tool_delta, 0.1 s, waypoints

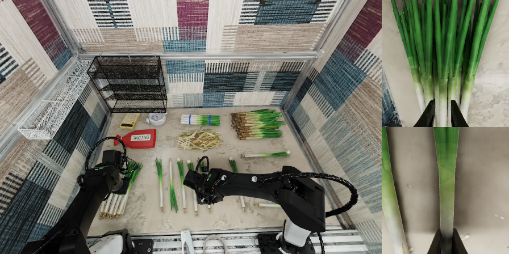R 67 778 226, 1 99 12, 99 -2 11, 13. L -324 725 255, -25 95 18, 96 26 -9, 21. Camera 798, -1 78 63, 100 1 0

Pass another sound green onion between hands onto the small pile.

R517490421557502513497 L538583447441500486509
